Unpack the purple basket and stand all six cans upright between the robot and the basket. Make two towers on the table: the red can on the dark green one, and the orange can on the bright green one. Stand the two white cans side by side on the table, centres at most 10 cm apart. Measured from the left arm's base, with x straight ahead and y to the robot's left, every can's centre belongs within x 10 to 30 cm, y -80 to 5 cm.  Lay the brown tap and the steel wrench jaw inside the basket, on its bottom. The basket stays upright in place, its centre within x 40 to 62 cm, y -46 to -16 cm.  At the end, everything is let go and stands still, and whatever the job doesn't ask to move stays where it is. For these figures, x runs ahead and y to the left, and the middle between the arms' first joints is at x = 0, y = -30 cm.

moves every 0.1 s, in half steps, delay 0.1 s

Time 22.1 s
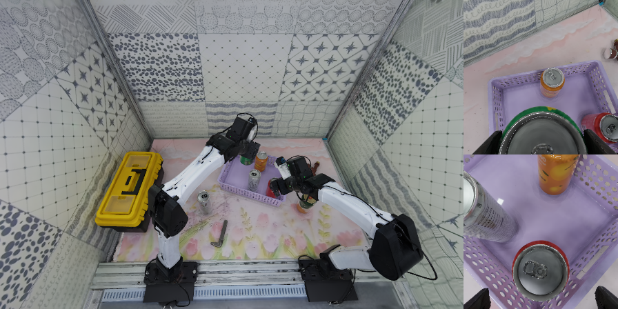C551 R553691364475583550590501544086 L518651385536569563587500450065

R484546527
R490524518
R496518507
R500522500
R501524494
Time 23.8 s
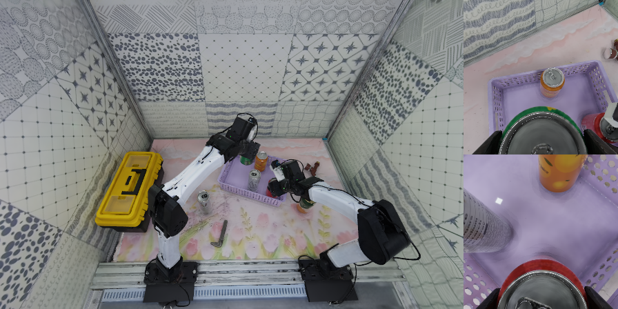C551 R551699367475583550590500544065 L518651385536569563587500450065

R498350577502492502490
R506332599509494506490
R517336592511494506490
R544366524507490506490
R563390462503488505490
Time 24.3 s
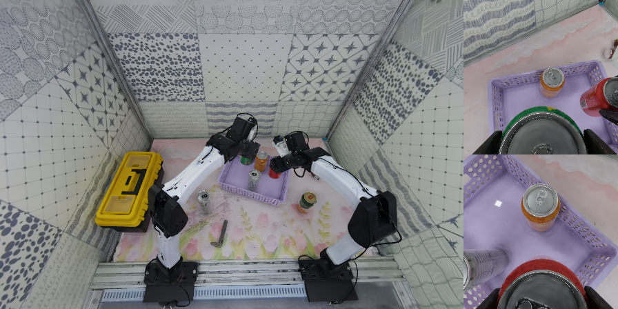C551 R553674384475582551589500545065 L518651385536569563587500450065

R583414397501486504490
R591408360505484505490
R592410346512484509490
R589420349514482509490
R585454379513488507490
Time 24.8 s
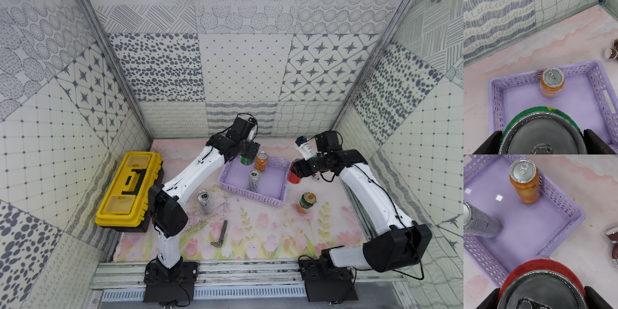C551 R573662366474584549589500546065 L518651385536569563587500450065

R579482406511494504490
R552514437505496503490
R527530461502496502490
R502514482505492505490
R489490494511490506490
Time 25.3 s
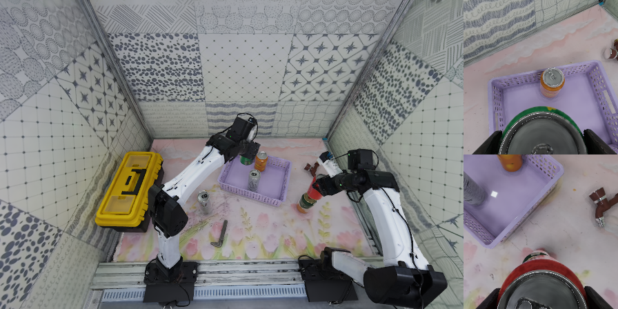C551 R589668349477586546591501542065 L518651385536569563587500450065

R487470503517492506490
R487466505517494506490
R489466506517494506490
R489466506517494506490
R489468504515494505490
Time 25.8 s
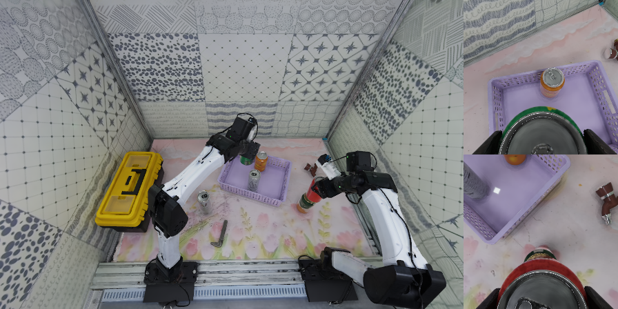C551 R588667349476585546590502544065 L518651385536569563587500450065

R493476505511496504490
R497486505505498503490
R501492506
R501494506
R501494504
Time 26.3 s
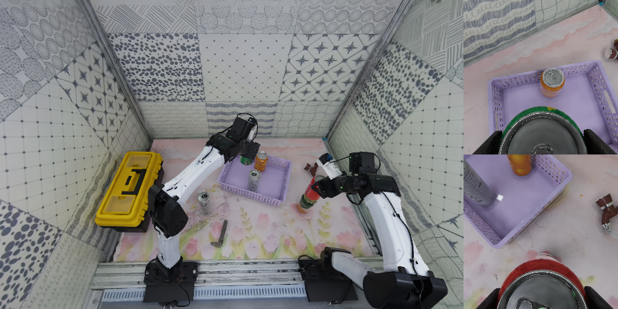C551 R587665349473582550589502546065 L518651385536569563587500450065

R501494504
R501496504
hold
hold
R500504500
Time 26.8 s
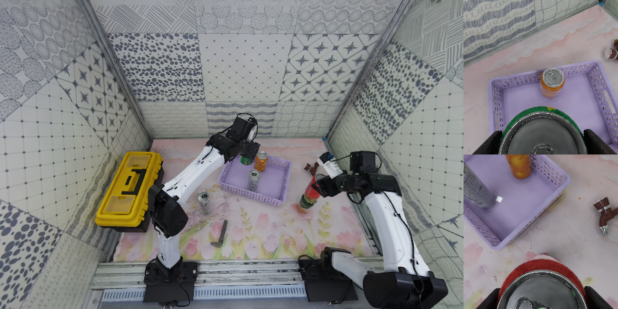C551 R587664350473582551589501546065 L518651385536569563587500450065

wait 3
R501516496 L502488488
R501530494 L505478477
R501538494 L510482435
R502544490 L516486397
R502534492 L518506359500502498490
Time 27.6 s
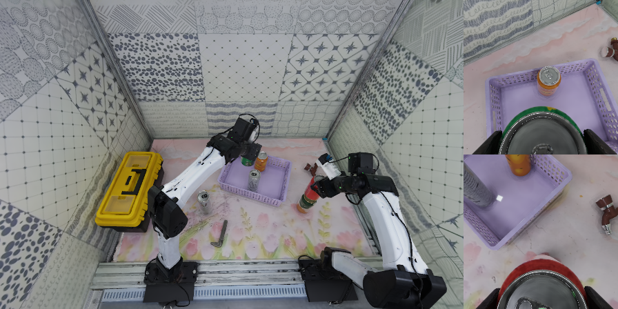C551 R587667350473582550589502546065 L520650381537569562586500449065

R501526494 L520520349
R501520496 L518554365502498498490
R501518496 L520578384502494500490
R501514494 L515612409504494501490
R500512492 L513628427504494499490
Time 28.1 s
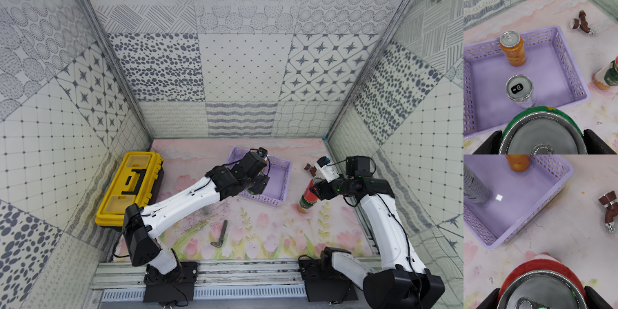C551 R587671350473582550589502546065 L525658348542570558582499442065

R500510492500500498518 L510636443507494497490
R500508492500500498518 L512630453509494494490
R500510490500500500515 L515608466510494490490
R499522484492500500500 L515592477510494490490
R503510478484504501500 L513564495510492490490
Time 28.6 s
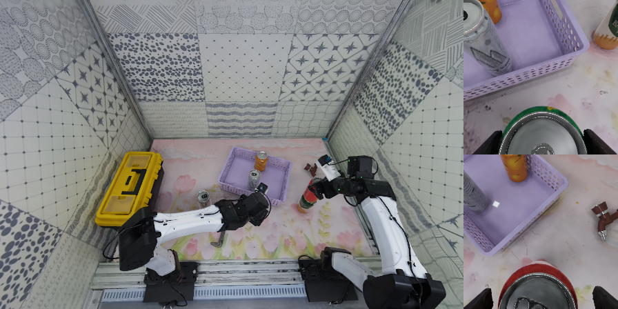C551 R587667352473578556589498546082 L527688332542572555579500439065

R507494475478508499500 L509556504510492492490
R499470514486508499500 L502542509507492497490
R490452555496510497500 L496532507506492501490
R467474599500504498500 L495524505504494503490
R445498625502496500500 L491524504503494505490
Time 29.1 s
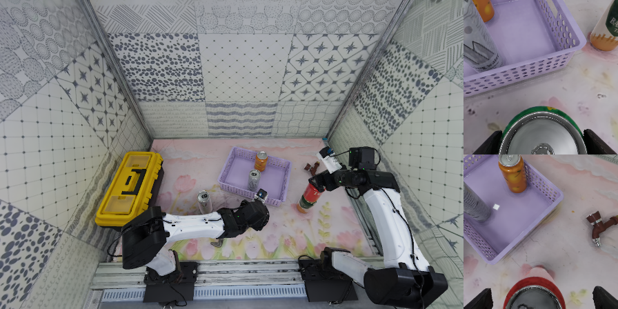C551 R586660357473578556589498546082 L529692332546568558580497440065

R426522636502490500500 L487538501502494509490
R414532635504486501500 L485550501502494509490
R401538622504482501500 L488552499500496508490
R394542613504480501500 L490546500500496508490
R393548602502480500500 L494530501
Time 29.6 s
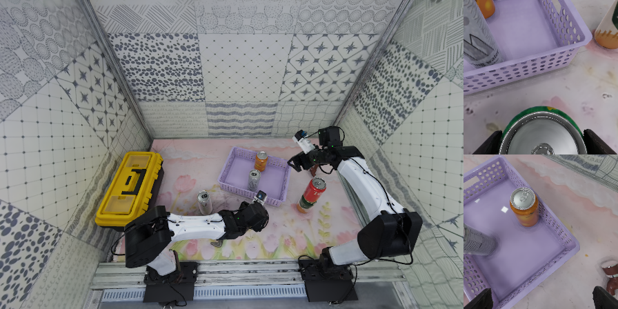C551 R567664382463576553582499558082 L528696332544568559581499441065

R392554596500480500500 L493520503
R409554581498486500500 L492518500
R426556568494490499500 L490520500
R455556540492494498500 L490520500501498506518
R473556521491498496500 L490520500501498506518
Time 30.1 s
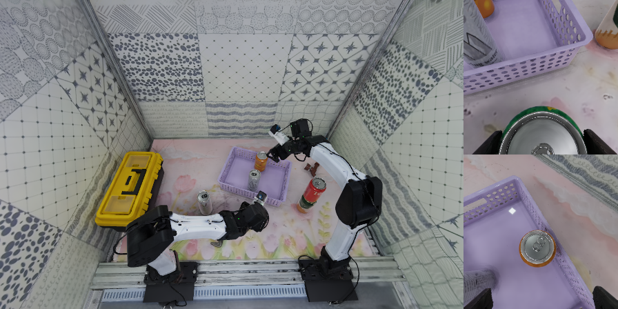C551 R548674400456575549573499568082 L529696333545567559581498441067

R489546502491500496500 L490520498499498506515
R492534498493502496500 L483530492496500511500
R497530495493502496500 L470512479492502519500
R497532493491502496500 L459486471489506524500
R500532492489502496500 L478438479489514522500
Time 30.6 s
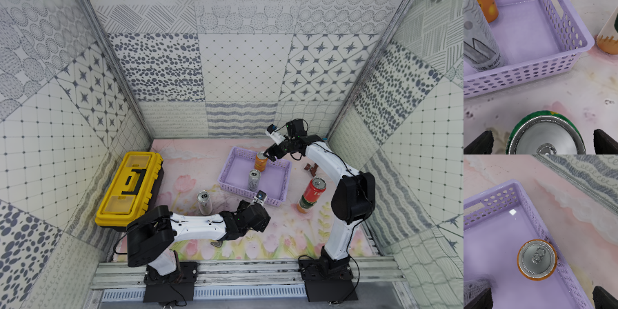C551 R546676403455575549573499569082 L528696333543567561582500442082

R500534492489502496500 L501388496491520512500
R500532492489502496500 L514384532490536508500
R502528492491502496500 L503416552485550511500
R504518493493502496500 L467448589485556515500
R505510495 L452462602485560511500
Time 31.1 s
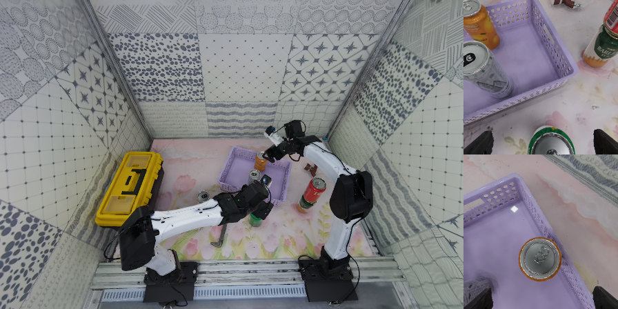C551 R545679402456577546573501569082 L529676341548569554575500433082

R505506497 L453480607490548508500
R502504498 L460490602493534505500
L487512563493524503500
L504528529494518501500
L511522498494514501500
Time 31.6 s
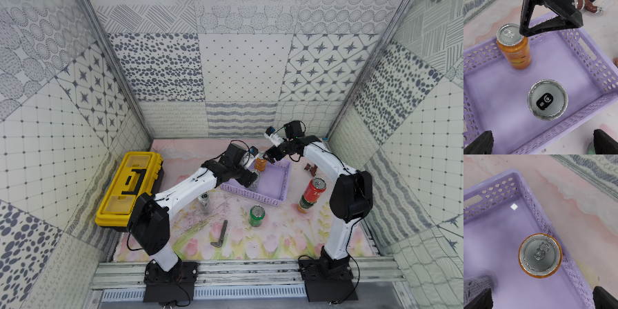C551 R546680402457578545573501568082 L518673367551572547567502426082

L511508494496512497500
L508498491496510497500
L508498493496508497500
L506500493496508497500
L506498493496508497500
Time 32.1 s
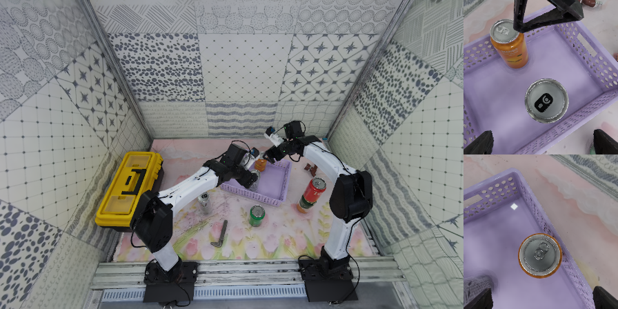C551 R546680402457578545573501568082 L519675368552573545565501424082

L505500495496506497500
L505500495496506497500
hold
hold
L496498501
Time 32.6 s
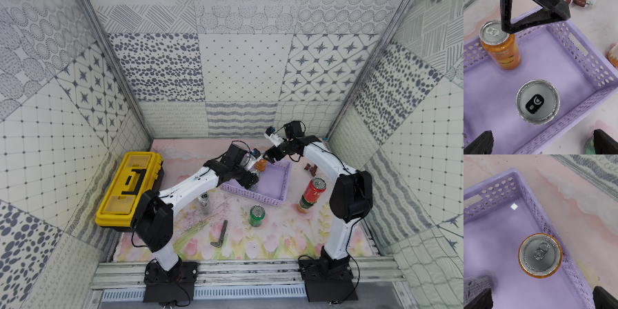C551 R546680402457578545573501568082 L521675366555573541561499421082

L495496503
L497496504
L498496502
hold
hold
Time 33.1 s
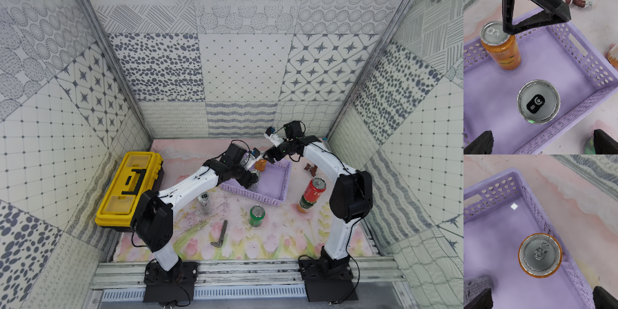C551 R546680402457578545573501568082 L520675366555573541561499421082

hold
R490524510 L511524508
R480550518 L521548517
R469580530 L535578530
R460596536 L542596533
R461578539506502501500 L539588531
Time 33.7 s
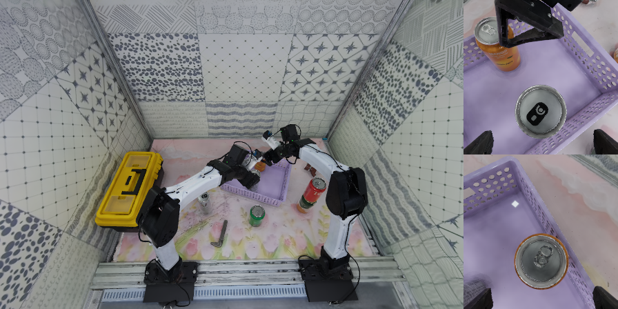C551 R543693404457580542572503569082 L524684370554574540561498421082

R467554538510502502500 L533570527
R479516532512502502500 L523532517507496497500
R488492526511502504500 L516512510507496497500
R493484521511502504500 L510504502505498497500
R496484520510502502500 L506506499
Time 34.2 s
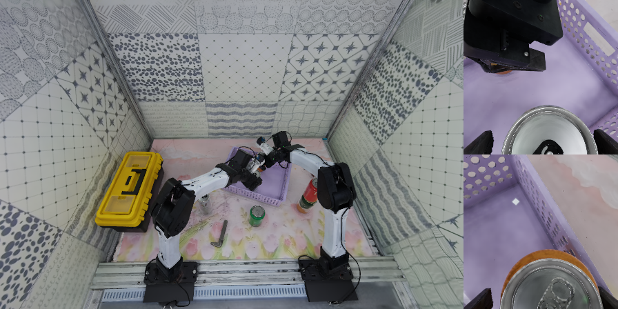C551 R539701406457580541572503569082 L527692374554574541561499421082

R498484518510502502500 L505508497
R498484518510502502500 L503510496
R498484518510502502500 L501510496
R499486516508502502500 L501508496
R499490512506502501465 L500506498500498502460
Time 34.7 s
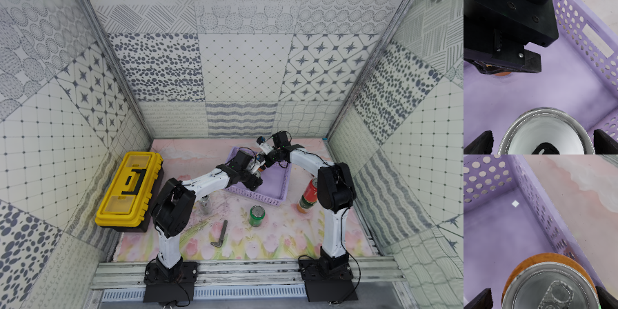C551 R538701407456579543572502569082 L528692374554573542562499421082

R500494508504502501465 L500504500500498500460
R500498500500500500481 L500502500500500500475
R500500498500500500483 L500502500500500500483
R500500498498500500483 L500502500500500500483
R500500498500500500483 L500502500500500500483
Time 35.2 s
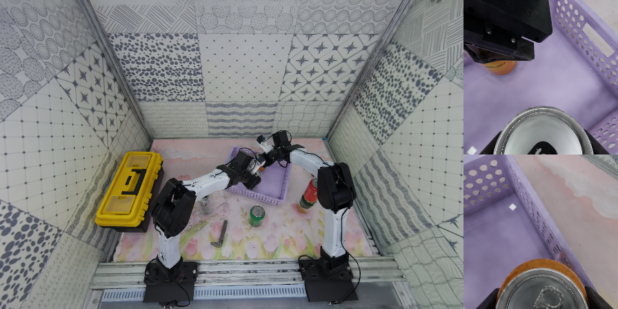C551 R539700408457578546573501568065 L528693373554573542562499422057

R495442495504500503490 L498448500503504496490
R492384490507500506490 L495394497506508493490
R494344468503500505490 L469356493503510495490
R492306449503500505490 L449318491503514495490
R489270434509500506490 L428280503513516486490
R489256424511500506490 L414262510522516482490
R489260416514500509490 L391306495522518484490
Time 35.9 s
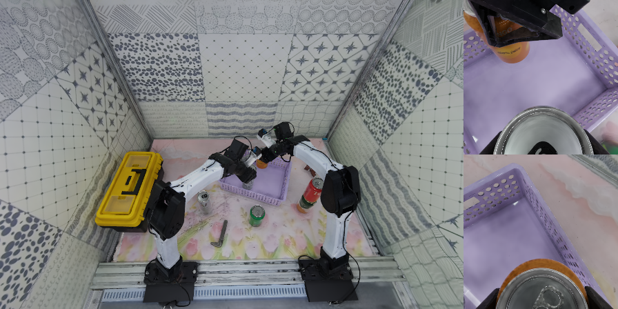C551 R538682403459581543574502567065 L519677374553577537560497420057

R495276409512502509490 L376360476517522487490
R498326385509504508490 L362418455515524489490
R499366367507504506490 L361450444517526489490
R500406345509506508490 L363478430516528491490
R502428337512508511490 L370482428517530489490
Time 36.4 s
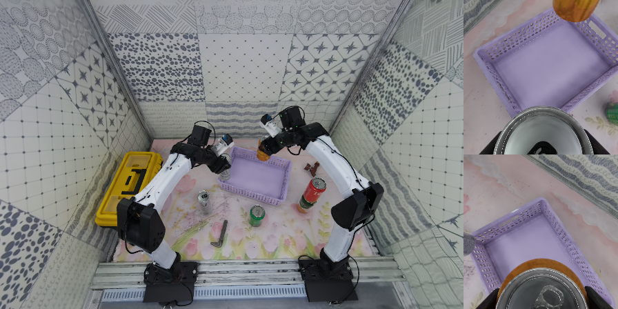C551 R535651387458577548575500566065 L489664372555574538558498419057

R497454338514512513490 L376484429519530488490
R491460349515514515490 L378486429521528486490
R474474364517514518490 L393496424523524488490
R461488375516514520490 L406502421523520488490
R457514393511508515490 L452508416525518489490
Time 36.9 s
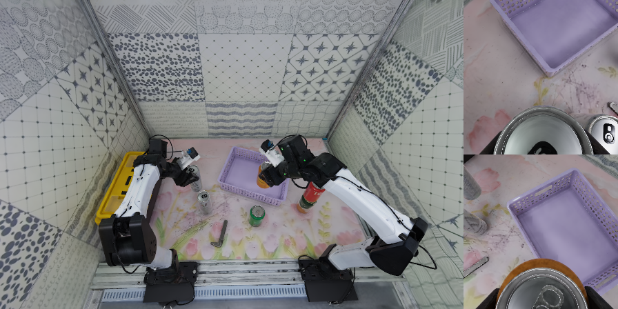C551 R532652351458577547575500567065 L457673361556574537557498418057

R461534406506502509490 L486510419526516491490
R479540443503502505490 L518520426526514491490
R494538468502502500490 L529524441527512489490
R501506494507506506490 L525522467521510486490
R500478508512506511490 L519516488517506487490
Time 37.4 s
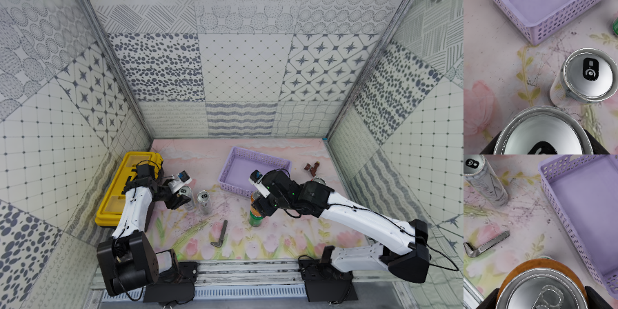C551 R526668332461583540571500570065 L451687344557574537555500416057

R498462512513506515490 L514498503515506489490
R496460511513504515490 L511488508512504490490
R498462508511504515490 L509486506510504492490
R499464506510504512490 L507490504506504491490
R499468504510502510490 L508496502502502492490
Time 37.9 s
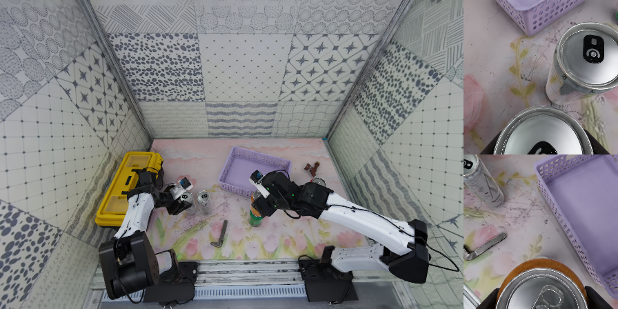C551 R526667333460581543573499569065 L452693343557574537554500416057

R497478504507502508490 L505500503499502494490
R497488504 L506500501
R496496501 L506500499
L505500497
L503500496
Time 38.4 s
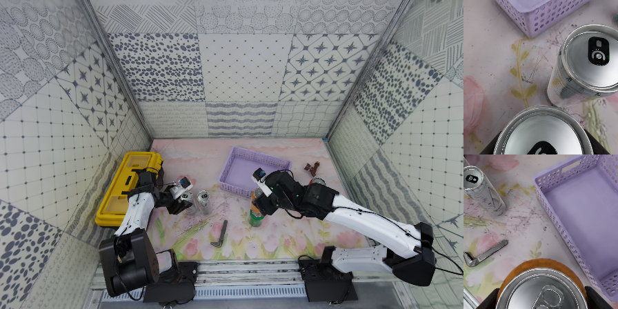C551 R526664334457578546573500568065 L452693344558572538555500416057

hold
L503500496
L503500496
L503500496
R500514498 L503500496498502498518
R503530496 L501498496500500500518
R503540496 L501498496500500500514
R507542495 L502496492
R502528498 L500464480490496498500
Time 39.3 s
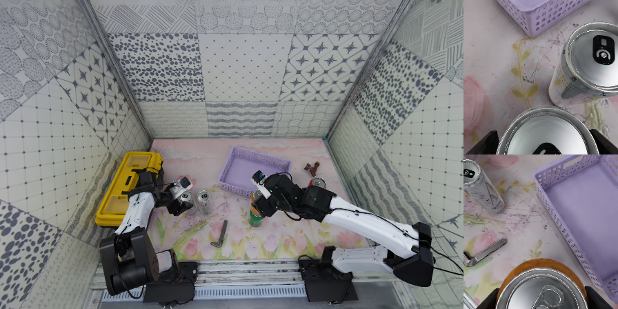C551 R526669333458578546573500568065 L451694344558572538555500416074

R500518500 L499434467484492497500
R500510500 L508388489483480503500
R502508500 L519360514486470507500
R502506498 L544364524485456513500
R504506499 L559382521483442515500
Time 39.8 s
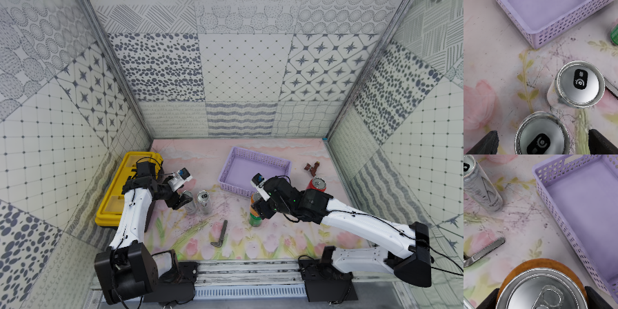C551 R526672333457578546573500568065 L454677346553575539560500420074

R505506497500500500518 L568424490478432516500
R507504497500498500518 L566452469478426518500
R507506497498498498515 L552506439475422519500
R512522490494498491500 L540542425473420521500
R533510478488500481500 L527574420471418520472
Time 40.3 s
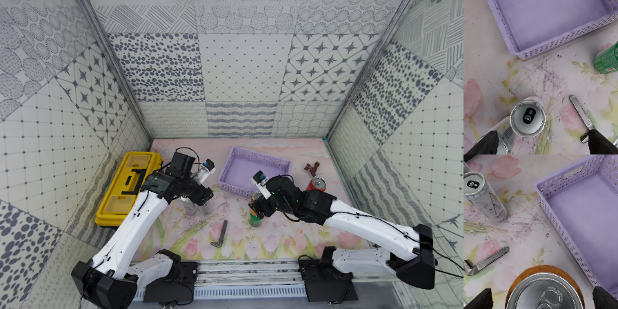C551 R525668334453573549574502568082 L475666339535585539576499435074

R552484466485502476500 L524592417469418522472
R551442460488496481500 L523596419472420517485
R542404458494490491500 L530598418477424513500
R538412473497480495500 L528590426482440508500
R541434490497472495500 L530582437487456505500
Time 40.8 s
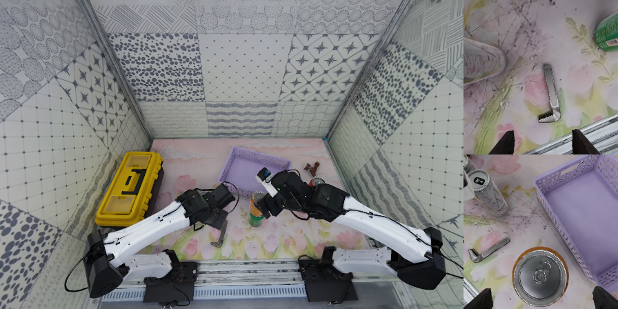C551 R529657331455576547572500569082 L486685317511596525592500462046

R562482538494468491500 L520560465496470501500
R580512578492468488500 L514544484500482498500
R597528602490468488500 L508520502505488497500
R596532606490466490500 L505506507507492497500
R596530606489464494500 L502500509506494499500
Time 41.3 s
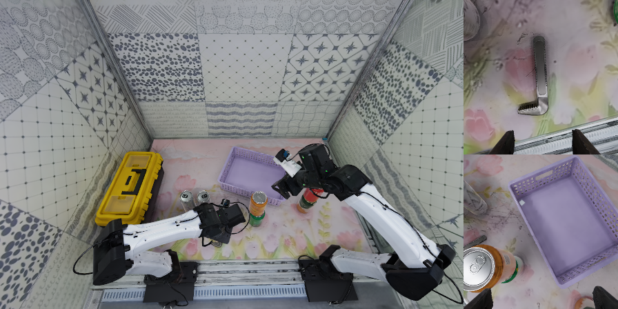C551 R548653348456578545570498571082 L489697309506598520596500473046

R596528606489466496500 L498498508506496501500
R599532605491466496483 L494500507504496503500
R599538603490468498483 L494500507504496503500
R604554596490470498491 L495500505504496503500
R608566590490472498500 L495500505
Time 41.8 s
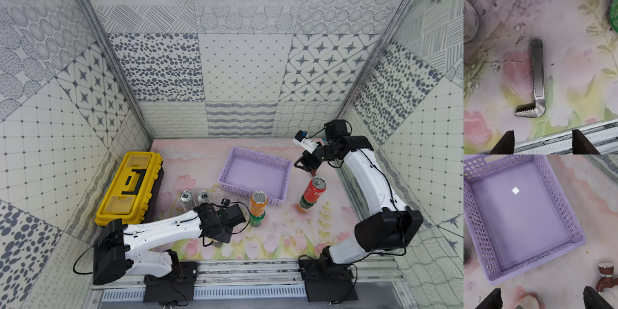C551 R574659377460583539565496576066 L490697310506598521597499475046

R609584576490474498500 L495500503
R609598566490476500500
R607610555489478502500
R605614553489480504500
R589610545489486506500
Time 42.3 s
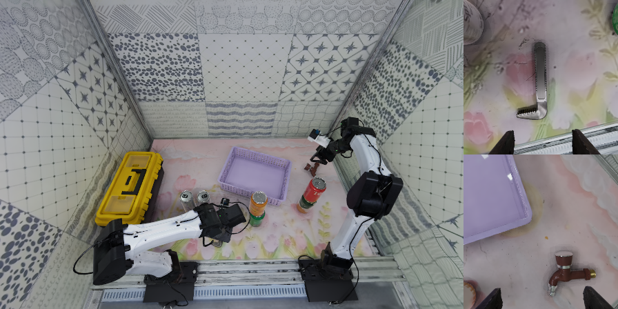C551 R601677396462586534559494580066 L490696310506597522597500476046

R573602540491490506500
R533584517490492510500
R507566504490494510500
R489542494489496512500
R486528489489498512500
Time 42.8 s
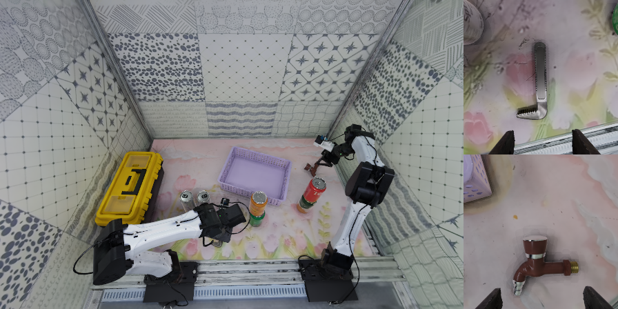C551 R615694404464588531557495582066 L490696310506597522597500476046

R485526485489498512500
R485526483487498514500
R484528480487498514500
R482528480485498513500
R484524480487498512500
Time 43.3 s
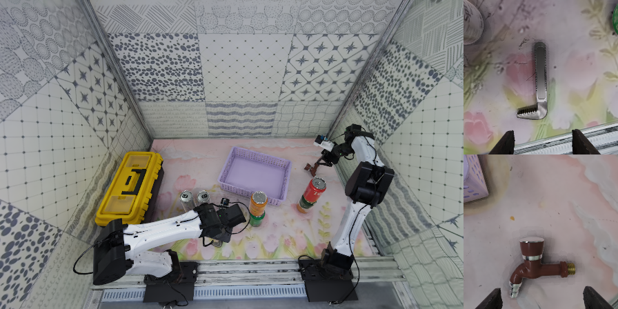C551 R615694404463588531557495582066 L490696310506597522597500476046

R487518483490498510500
R492508488494498507500
R495500493
hold
hold
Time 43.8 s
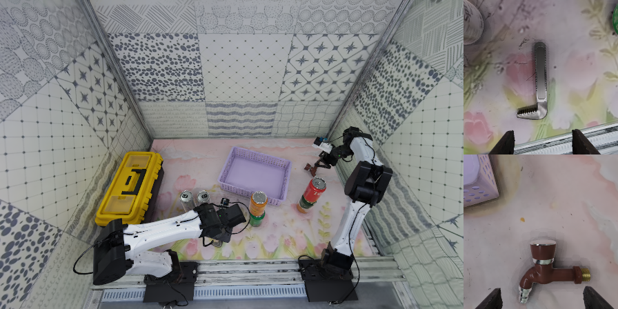C551 R613697403458587527556501583066 L490696310506597522597500476046

hold
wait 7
R496520507 L505530507500498500500
R491540512 L509560516500494500500
R484568519500498498500 L513594523500492500500
R478586528 L522604531503490495500
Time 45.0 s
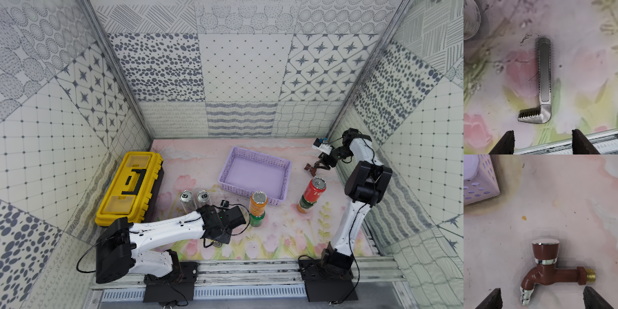C551 R613700402458587526556503583066 L488703310502598521597503477046

R473590533 L528590532506494489500
R468586536 L532572531507498485500
R475568533505500497500 L535534530509500486500
R483552531507500495500 L532512523507500485500
R493530525505502495500 L527496518506502489500
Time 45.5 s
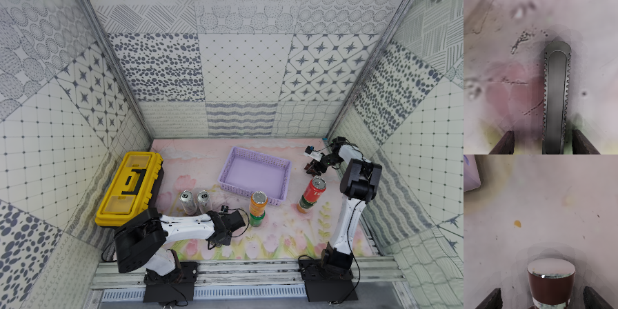C551 R608718405457587524554504584066 L489720313501598521598503481046

R496514520505502497500 L518496512504502493500
R497506516 L511496508
R496504511 L509498506
R494504509 L507498506
R494504507 L505498503
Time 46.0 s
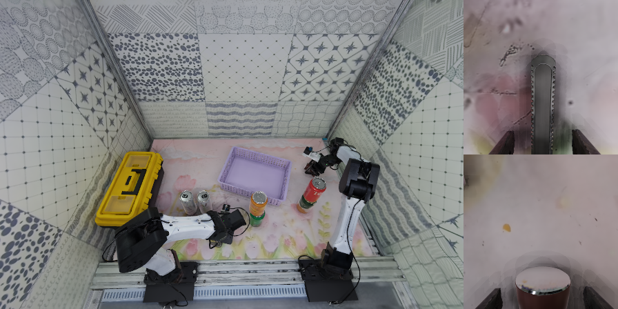C551 R608719406457587526555502584066 L491720314503597522598501480046

R494504507 L504498503500500498460
R499502504 L504498501500500498460
R502502502500500498460 L502498500500500500474
R504500503500500498460 L502498500500500500484
R504498503500500498474 L502498500500498500484
